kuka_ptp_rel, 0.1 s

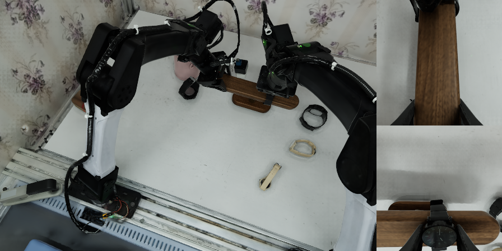R joints 32 124 107 -52 14 29, 435 -58 101, 42 0 -91, 3 -100 2, 41. L joints -18 118 89 -37 29 71, 429 83 81, 20 -56 -80, -97 1 -24, 49. Camera -100 14 714, 47 17 -87, 33 -94 -1

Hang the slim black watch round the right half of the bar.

R: PTP_REL {A1 0.01, A2 0.11, A3 0.21, A4 -0.21, A5 0.04, A6 0.14}
R: GRIP(35.2)
L: GRIP(44.1)
